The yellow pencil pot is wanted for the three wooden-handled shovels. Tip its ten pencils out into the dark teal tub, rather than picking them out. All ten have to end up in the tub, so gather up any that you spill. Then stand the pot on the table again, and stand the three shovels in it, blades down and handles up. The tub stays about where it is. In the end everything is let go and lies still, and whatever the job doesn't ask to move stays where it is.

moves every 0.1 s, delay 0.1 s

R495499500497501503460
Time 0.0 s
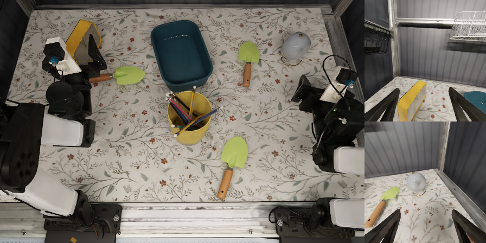C569 R595654343518523596598509480093 L427630360484482597599492515093

R489498500494501506460
R480493500490503511460
R473488501487505515470
R471490496482507517480
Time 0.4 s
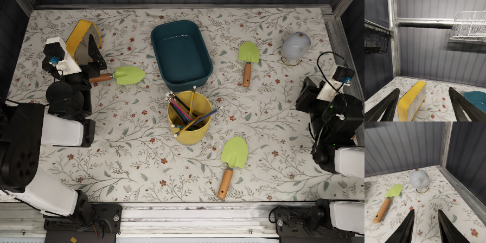C569 R590652343515530594597513481037 L427630360484482597599492515093

R472497489477509518494
R474503481473510518500
R474503477472511518500
R474500472472511517500
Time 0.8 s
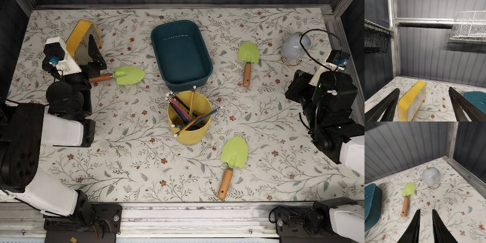C569 R578646344510546588593527475024 L427630360484482597599492515093

R473496470472511516500
R473492467473511516500
R473490466474512515500
R484499472479510510500
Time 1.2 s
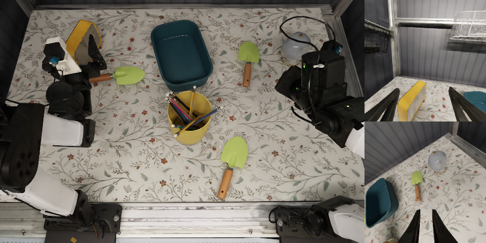C569 R565639338504568573585537461024 L427630360484482597599492515093

R483501470478510509500
R480498469477509510500
R480493476482507509500
R477488475483507510500
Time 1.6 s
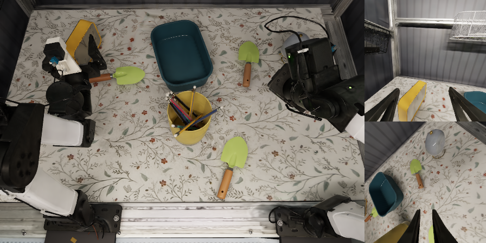C569 R559638332502580560579536450024 L427630360484482597599492515093

R476490471480508510500
R477491474482507509500
R475489473482507509500
R475489469480508510500
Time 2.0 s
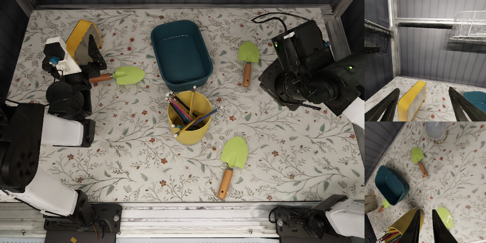C569 R551633327496587549572536441024 L427630360484482597599492515093

R477489473482507508500
R475488472481507509500
R474489469479508509500
R477491472482507508500
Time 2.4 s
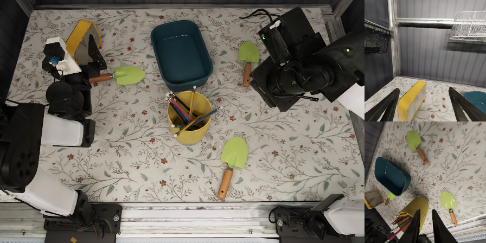C569 R542628322489593535565534432024 L427630360484482597599492515093

R474492470481507508500
R472493468479508508500
R476494474481507507500
R472497473480507507500
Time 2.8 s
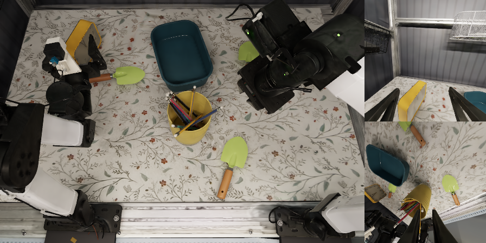C569 R532625316481596522558529424024 L427630360484482597599492515093

R472501471479508507500
R474500474482507506500
R475503476482507505500
R479503480484507504500
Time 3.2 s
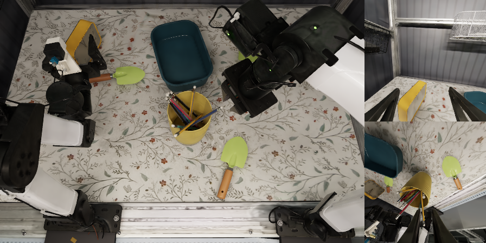C569 R522625309473596506551519416024 L427630360484482597599492515093

R479504482485506504500
R482504483486505503500
R485502485488504503500
R488501488490503502500
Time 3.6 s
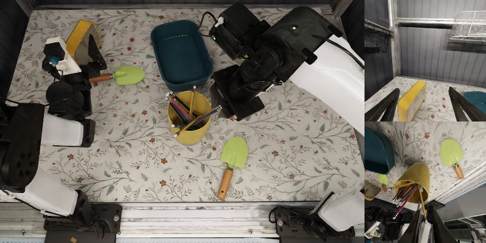C569 R517627307470595497546512412024 L427630360484482597599492515093

R490501489492503501500
R491501489493502501500
R491502490493502501500
R491502491493502501500
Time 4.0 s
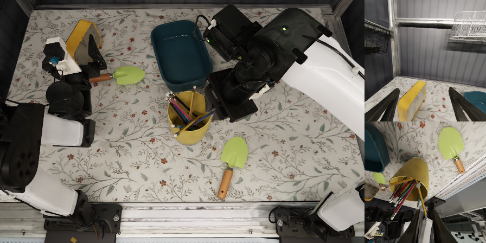C569 R514627305467594493544508410024 L427630360484482597599492515093

R491503492494502501500
R493502493495501500500
R496500494496500500500
R498501495497500499500
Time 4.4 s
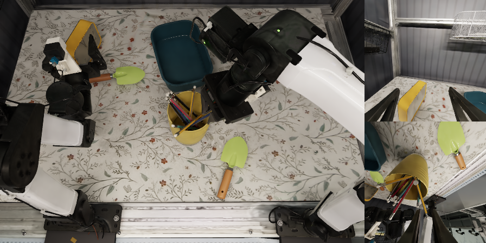C569 R512628304466593490542506409024 L427630360484482597599492515093

R499500496497500499500
R499500496
R499500496
R500500495
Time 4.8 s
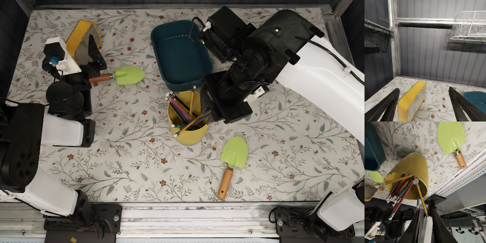C569 R511628304465593489542505409024 L427630360484482597599492515093

R501500496
R501500497
R501500498
hold
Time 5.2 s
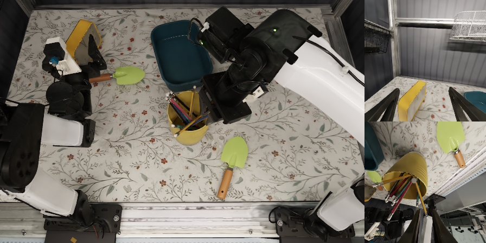C569 R511628303466593488542504409024 L427630360484482597599492515093

hold
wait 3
R501505501
R501509501
R501519500500498500500
